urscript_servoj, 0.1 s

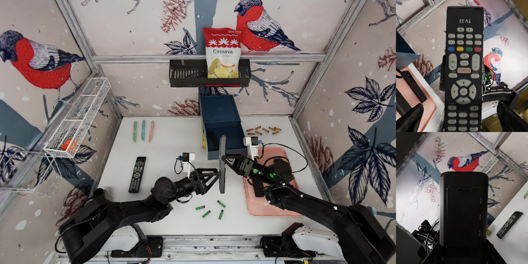R joints 32 69 26 62 -40 65, 236 -38 309, 30 92 24, 63 0 -78, 48. L joints -48 74 19 71 23 -61, 193 -7 272, 31 -92 24, -61 0 79, 90. Camera -116 53 880, 64 1 -77, 0 -100 -1
servoj([0.5515, 1.2058, 0.4487, 1.0863, -0.6915, 1.1413]) # right
rq_move(127) # right
servoj([-0.8300, 1.2880, 0.3320, 1.2402, 0.4015, -1.0641]) # left
rq_move(16) # left

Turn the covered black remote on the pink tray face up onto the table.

servoj([0.5515, 1.2058, 0.4487, 1.0848, -0.6915, 1.1413]) # right
rq_move(176) # right
servoj([-0.8485, 1.3198, 0.3821, 1.2352, 0.3717, -1.0397]) # left
